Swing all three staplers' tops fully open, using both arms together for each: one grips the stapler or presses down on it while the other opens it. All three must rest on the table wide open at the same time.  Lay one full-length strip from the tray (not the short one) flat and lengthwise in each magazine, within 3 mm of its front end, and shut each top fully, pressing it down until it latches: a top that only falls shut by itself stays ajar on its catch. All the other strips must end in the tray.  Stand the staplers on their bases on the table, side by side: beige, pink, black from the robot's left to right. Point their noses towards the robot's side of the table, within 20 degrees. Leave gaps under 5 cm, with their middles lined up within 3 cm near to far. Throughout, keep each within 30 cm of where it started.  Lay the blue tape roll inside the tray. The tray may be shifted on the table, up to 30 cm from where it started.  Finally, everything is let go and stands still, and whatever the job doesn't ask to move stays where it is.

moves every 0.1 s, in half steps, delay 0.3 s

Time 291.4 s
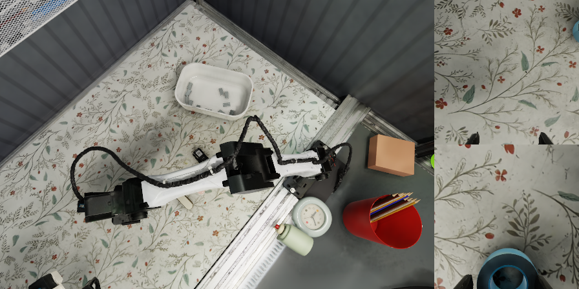C575 R431683251454589495492501600043 L424660204470587540580500560047

R511440503
R511404503
R504372502
R499346501498502507500
R501364501498502507500
R511398503
R514440504
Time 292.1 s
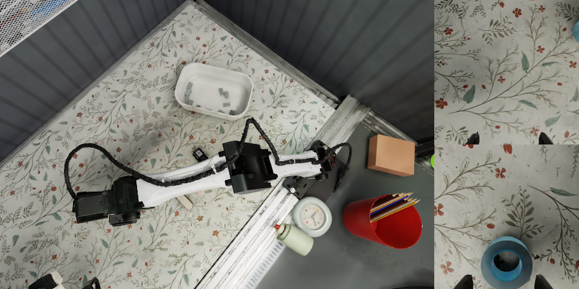C575 R432675251458591496492501600043 L424660204470587540580500560047

R514464504
R508466500
R503456500498500507500
R496446498498500510500
R493446498497502511500
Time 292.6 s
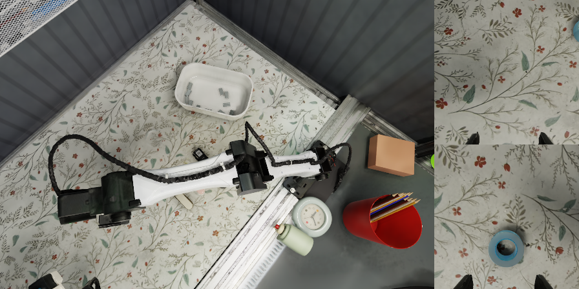C575 R433666252460592497492500600043 L424660204470587540580500560047

R493446498497502511500
R496464498500500508500
R500476500
R500476500
R499476499
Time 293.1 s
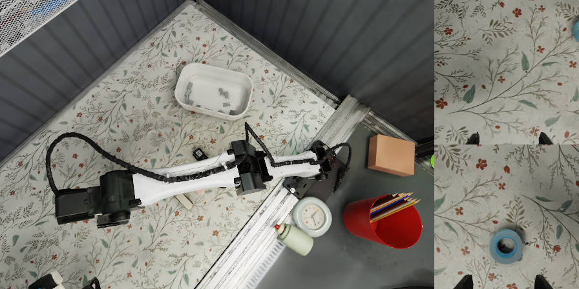C575 R433662251458591496492501600043 L424660204470587540580500560047

R500478497
R500478497
R499480499
R499488499
hold
R499506499
R499508499
R497506500
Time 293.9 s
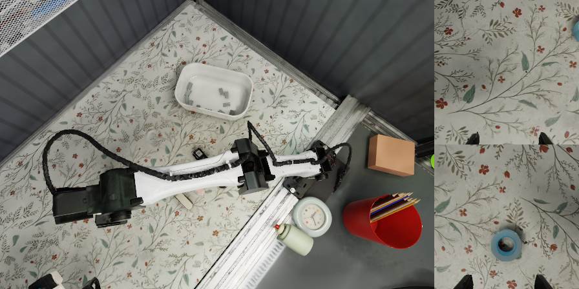C575 R433659251456590496492501600043 L424660204470587540580500560047

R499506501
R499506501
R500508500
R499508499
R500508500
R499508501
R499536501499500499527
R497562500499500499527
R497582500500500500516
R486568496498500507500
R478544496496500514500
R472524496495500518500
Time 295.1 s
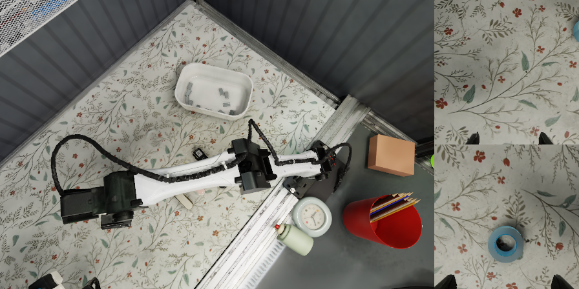C575 R435671252462592497492500600068 L424660204470587540580500560047

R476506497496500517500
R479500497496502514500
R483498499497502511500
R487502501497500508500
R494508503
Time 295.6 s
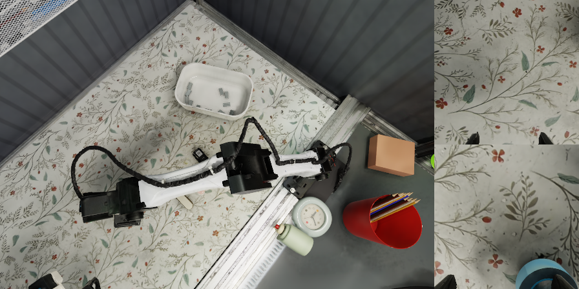C575 R434683251460592496492501600068 L424660204470587540580500560047

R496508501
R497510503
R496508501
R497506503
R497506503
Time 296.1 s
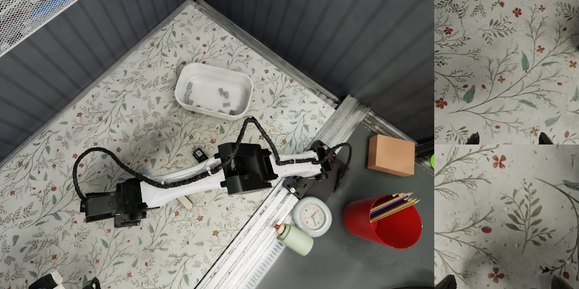C575 R433686251458590496492501600068 L424660204470587540580500560047

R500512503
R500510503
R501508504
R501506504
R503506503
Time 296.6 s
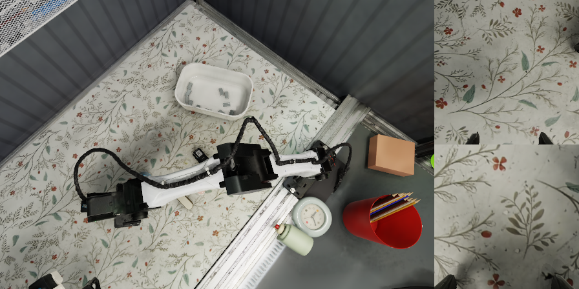C575 R432687251456590496492501600068 L424660204470587540580500560047

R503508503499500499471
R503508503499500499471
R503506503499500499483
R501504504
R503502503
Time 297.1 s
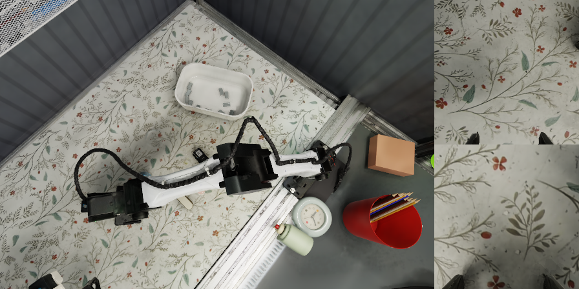C575 R432687251456590496492501600041 L424660204470587540580500560047

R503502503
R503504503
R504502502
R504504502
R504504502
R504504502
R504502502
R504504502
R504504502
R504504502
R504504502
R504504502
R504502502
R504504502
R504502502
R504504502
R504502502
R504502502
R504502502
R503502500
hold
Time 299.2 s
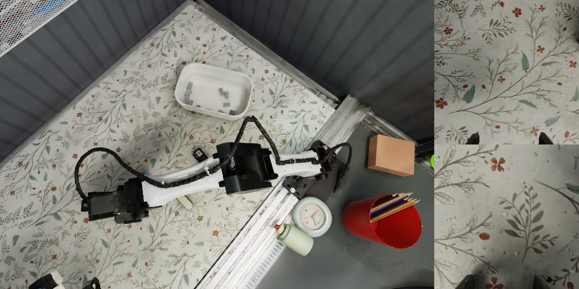C575 R432687251456589495492502600041 L424660204470587540580500560047

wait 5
R506474500
R506448500
R517420501
R521396500498500507500
R526374496498500515529
R530366494496500520529
R522388491496500520517
R509416489496500517500
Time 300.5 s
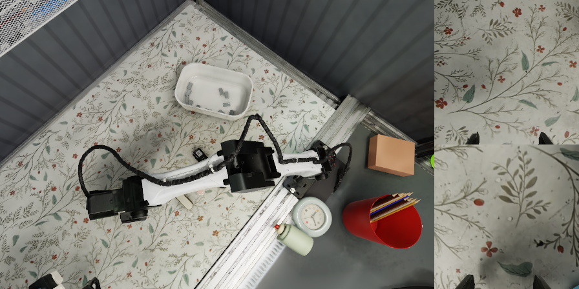C575 R439683253464593497492501600047 L424660204470587540580500560047

R495450488498502515500
R488470487498502513500
R484474488498502513500
R477466486498502515500
R474464486498500518500
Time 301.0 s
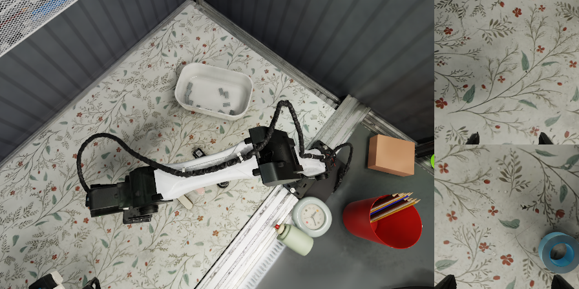C575 R446670255463593496493501600069 L424660204470587540580500560047

R472464484498500518500
R471464486498500518500
R475466487498500518500
R479470492499500514500
R485478495498500510500
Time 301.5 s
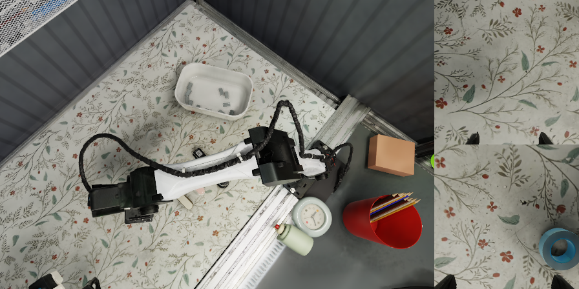C575 R446669254462592496493501600069 L424660204470587540580500560047

R493492498
hold
hold
hold
hold
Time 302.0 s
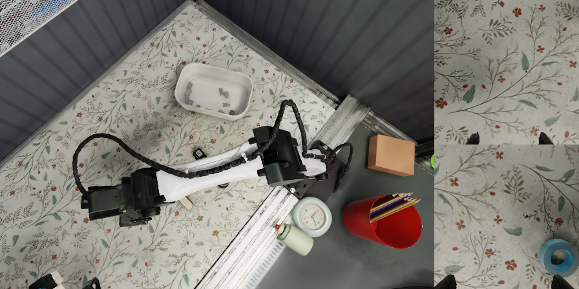C575 R444665253456590496493501600069 L424660204470587540580500560047

R501514528499508490507
R503526557500516482507
R507534561500516479505
R514564579500522467500
R525592585501522456500
R528592564499518457500
R531596553498514462500
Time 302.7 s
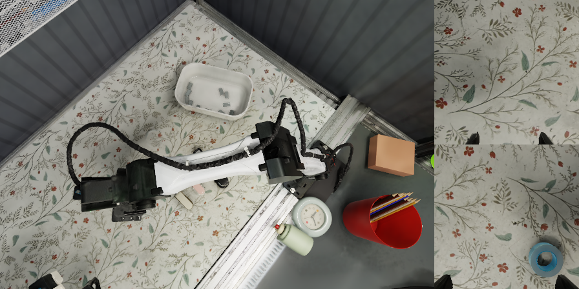C575 R441661258455589497499502600074 L424660204470587540580500560047

R535594539497510467500
R528582526497506473500
R523586517498504477500
R525592510498502477500
R524596505498502480500
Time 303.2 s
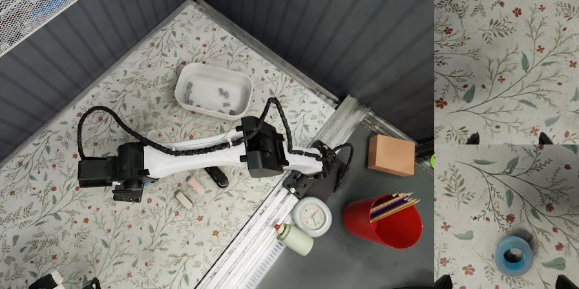C575 R442669270466594502510501599075 L424660204470587540580500560047

R522590504498502480500
R521586505497502481500
R518580505497500484500
R520580504497500484500
R521582505498500483500
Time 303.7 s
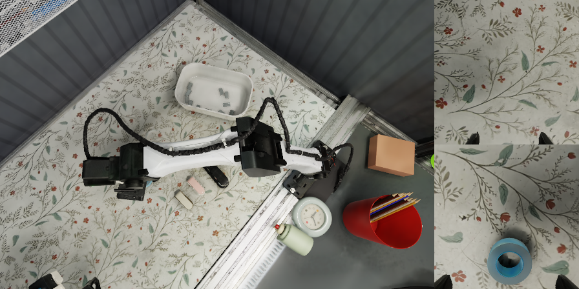C575 R442674270469595503511501599075 L424660204470587540580500560047

R521574505498500483500
R521576505498500483500
R524580505497500481500
R527580506497500481500
R527576506497500481500
